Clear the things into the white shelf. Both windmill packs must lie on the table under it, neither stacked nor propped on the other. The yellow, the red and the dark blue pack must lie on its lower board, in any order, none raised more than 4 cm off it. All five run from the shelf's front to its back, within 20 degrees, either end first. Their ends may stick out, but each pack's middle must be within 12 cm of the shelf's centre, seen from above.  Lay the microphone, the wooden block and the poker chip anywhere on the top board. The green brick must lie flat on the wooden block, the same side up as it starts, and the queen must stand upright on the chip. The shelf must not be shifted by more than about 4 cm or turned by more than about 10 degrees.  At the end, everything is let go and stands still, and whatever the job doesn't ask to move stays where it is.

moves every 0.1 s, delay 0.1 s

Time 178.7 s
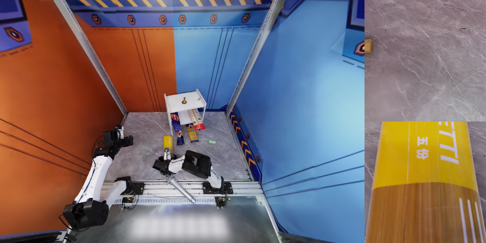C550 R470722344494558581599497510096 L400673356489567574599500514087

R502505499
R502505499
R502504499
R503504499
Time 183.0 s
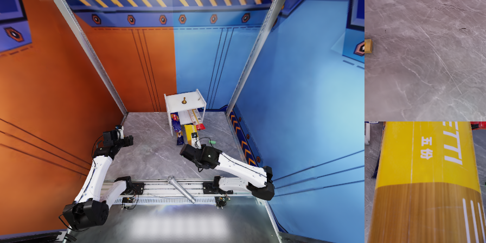C550 R520662334498568574598488514078 L400673356489567574599500514087

R491474542515491514490
R485461532518493516490
R482450524520495518490
R484446519521498518490
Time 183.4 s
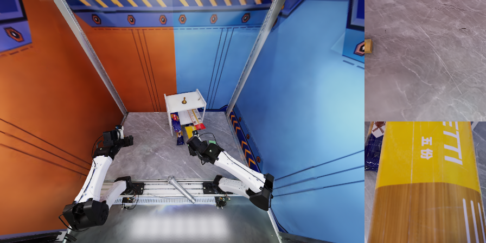C550 R523671341495573568596486523078 L400673356489567574599500514087

R488445519521502518490
R490445519522504518490
R492445519521505518490
R493446519521505517490
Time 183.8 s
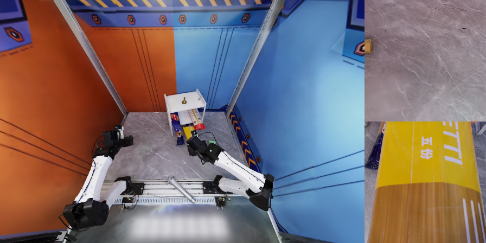C550 R521671341491573568596487527078 L400673356489567574599500514087

R493451518519505515490
R493459517516504512490
R492470514512503510490
R493482510508502507490
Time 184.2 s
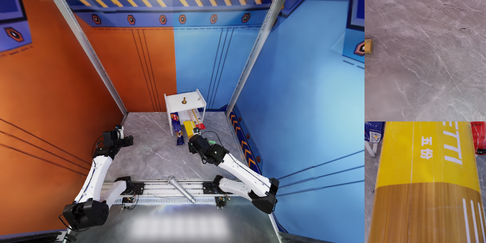C550 R521661344487563576597493523078 L400673356489567574599500514087

R494491506504501505490
R495495504502500503490
R496498502
R497499501
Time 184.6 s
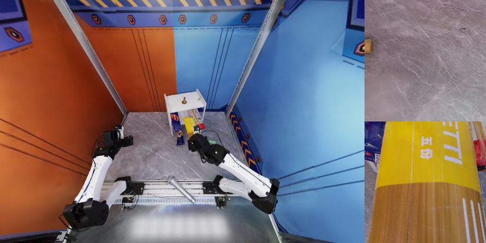C550 R520658346485558580598496521078 L400673356489567574599500514087

R498501500
hold
hold
R499502500
hold
hold
R499501499
R498501499
R499501499
R499501499
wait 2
R498501510501499501490
R498502522503499502490
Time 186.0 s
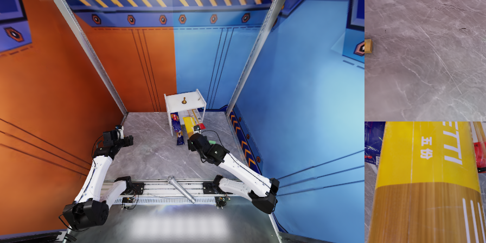C550 R519658346485558580598497521078 L400673356489567574599500514087

R493504541505499503490
R487506553507497503490
R480512559508495502490
R475515561509493502490
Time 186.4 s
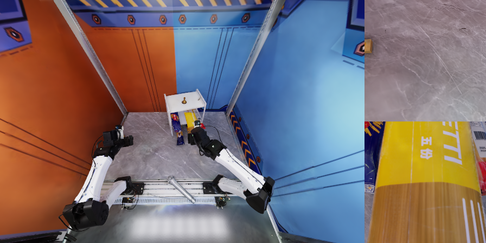C550 R520658359487555582599499516078 L400673356489567574599500514087

R473513560510492502490
R474509560510492503490
R476507554510493503490
R477504549509494503490
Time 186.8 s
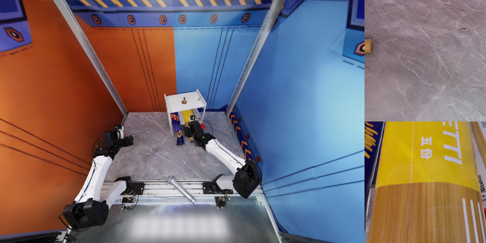C550 R515667378486553583598498518078 L400673356489567574599500514087

R478498542509495504490
R480494538510495505490
R485498528508495504490
R489506521505495502490
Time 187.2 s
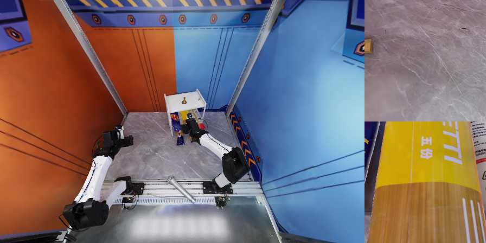C550 R511675389485553584598497519078 L400673356489567574599500514087

R491511513502496501490
R492515508500495500490
R493507505500496500490
R494500503502496501490
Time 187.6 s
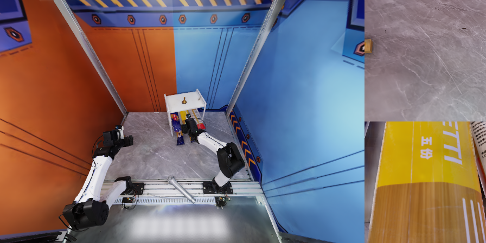C550 R510681393485554583598497520078 L400673356489567574599500514087

R495495502503497502490
R495493503503497502490
R495493502503497502490
R496494502503497502490
R496494502503497501490
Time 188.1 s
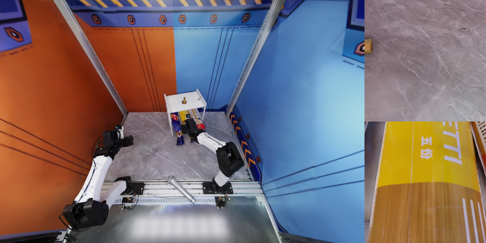C550 R509682393484555582598497521078 L400673356489567574599500514087

R497495502502498501490
R498498500
hold
hold
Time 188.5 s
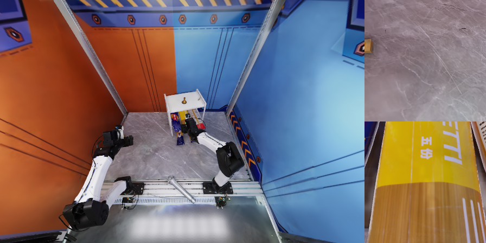C550 R508680394482553583597497523078 L400673356489567574599500514087

hold
hold
R501500499500500500514
R501500499500500500509
R501500499500500500508
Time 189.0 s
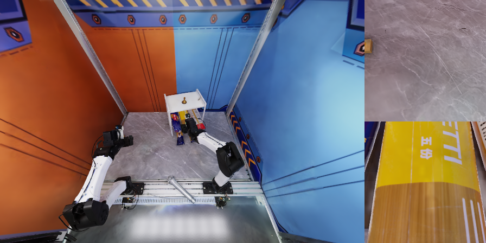C550 R508679395481551584597498523083 L400673356489567574599500514087

R502510494496500498500
R505525490491500495500
R506532489488500493500
R506532489488500493500
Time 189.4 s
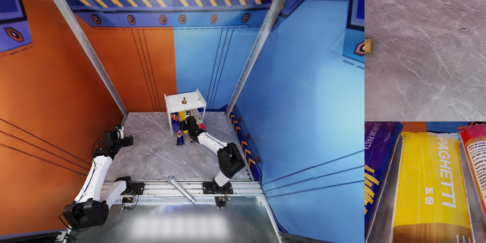C550 R507672397479542588597501523087 L400673356489567574599500514087

R507527485489500494500 L497504505500495500500
R507520482490500494500 L494507509500490500500
R507512480492500495500 L488513518499479500500
R508504479494500496500 L481518524499470500500
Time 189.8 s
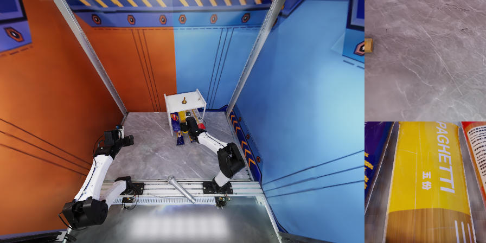C550 R508675395480547586597499523087 L400674358487568573598501518087

R509496477495500497500 L474521530500460500500
R508494475495500497500 L468518534502454500500
R508492470495500497500 L464511537506450501500
R509491467494501497500 L463507538508448502500
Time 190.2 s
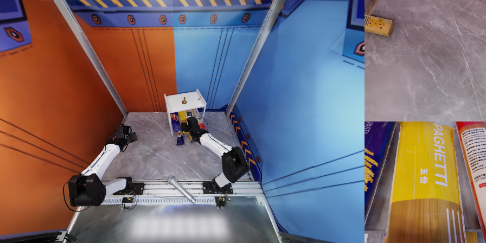C550 R509670391480547586597499523087 L395686367465574558588505548087

R511491460494500497500 L464508535508447502500
R512492455493500497500 L466512532506447502500
R511503443491497496500 L468515525504449502500
R509513433489495495500 L470519519501450502500
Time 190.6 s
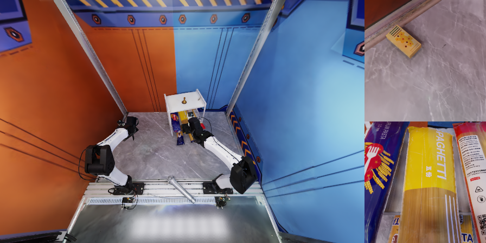C550 R511661380478546586597499525087 L385691383441572538556502583087

R508529421487493494500 L472519510499454502500
R509537415486491493500 L474519505497457503500
R510543413486491492500 L475517497495461503500
R512545414486491492500 L477515493494465503500
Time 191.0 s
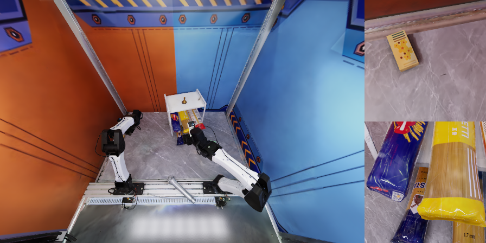C550 R510662356468550581593499537087 L378697396432572514517497599087

R512546417487492491500 L482512487493472503500
R515547420487493490500 L485510483491478503500
R517545428488496489500 L488507481490484503500
R521542436490498489500 L490506482490488503500
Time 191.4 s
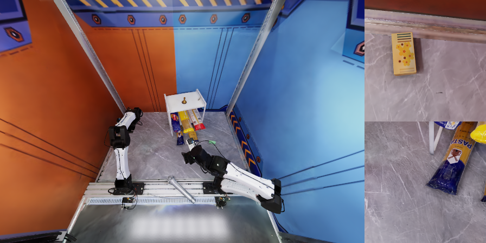C550 R508670328455556569584501554087 L373700400432573498491494599087

R524539446493501489500 L492505481490492503500
R526536452495502489500 L494504481490495503500
R527533458497503489500 L495503482491497503500
R527530462499503490500 L495504484491498503500
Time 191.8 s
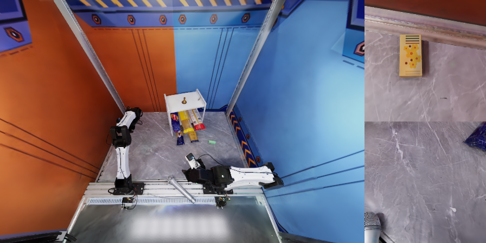C550 R508678306448563557576504565087 L372701399432573492484496599087

R526530463501503491500 L495503487492498503500
R526527463502502492500 L495503490493499502500
R526526461503500494500 L497501494496499501500
R525524461504499496500 L499498497
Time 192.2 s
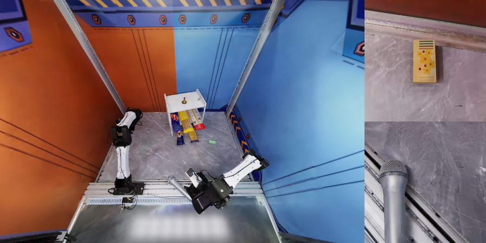C550 R510686286446570548568503573087 L371702396431571486482502598087

R522520465505499498500 L500497500
R518516471505500499500 L501498502
R513510483505502500500 L501498502
R510504489504502500500 L501498502
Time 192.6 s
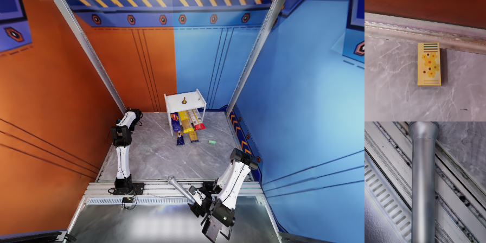C550 R515694269445572543561500579087 L371702395430570484481503598087

R507500499504502500500
R506498505505502499500
R506498510505502498500
R506497511506502498500
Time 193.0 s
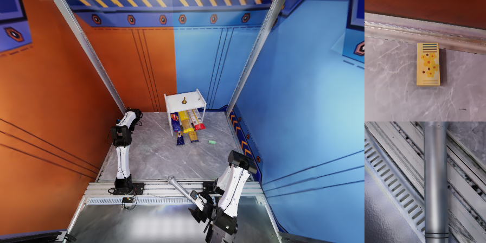C550 R515696264443571541561503579087 L371702395430570485481503598087

R506497511507501498500
R506497512507501497500
R506498512507501497500
R505498511507501497500
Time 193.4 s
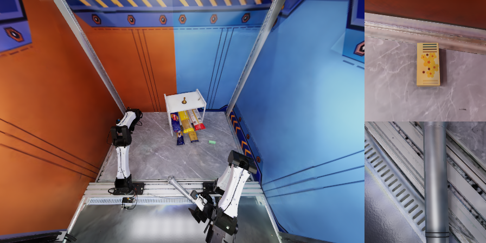C550 R516695264444571542562504578087 L371702395430570485481503598087

R504498510506500498500
R503498507504500498500
R502499504
R501499502
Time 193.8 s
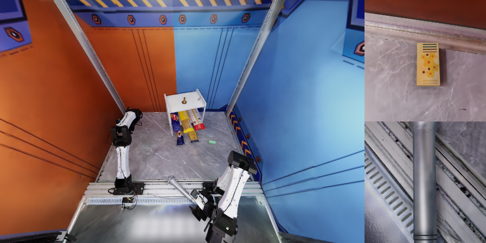C550 R517695267446570546563498578087 L371702395430570485481503598087

hold
hold
hold
hold
R492506504501500502483
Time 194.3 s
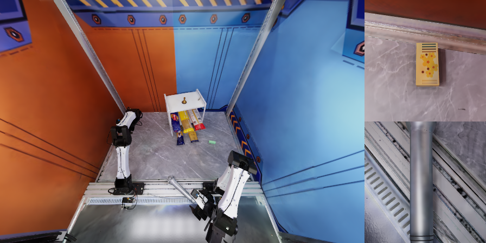C550 R517695267446570546563497578087 L371702396430570485481503598087

R485512509502500504483
R474523517504499506491
R466530523506498509500
R461533521506496510500
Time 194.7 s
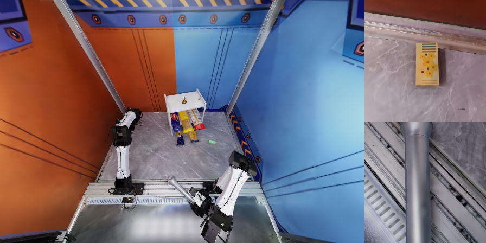C550 R514700272447569549565496576070 L371702396430570485481503598087

R458531516505495511500
R461527508503494510500
R465524504502494509500
R472521500501494508500
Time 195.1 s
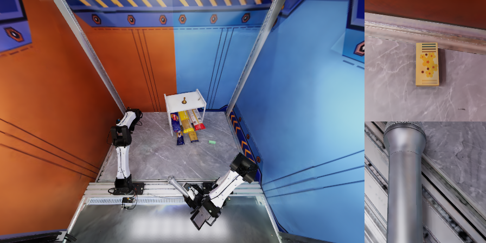C550 R506711280444564553565494576070 L371702396430570485481503598087

R477518500500496507500
R482514499500497506500
R485512500499498506500
R489510500499498505500
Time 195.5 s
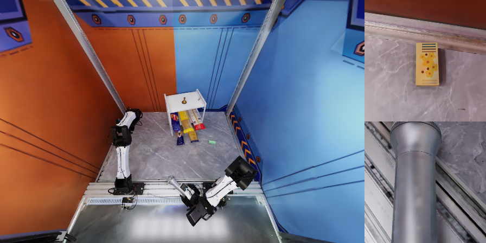C550 R501717280441562552563494578070 L371702396430570485481503598087

R492510502500499504500
R494507501500499503500
R496505501
R497502502
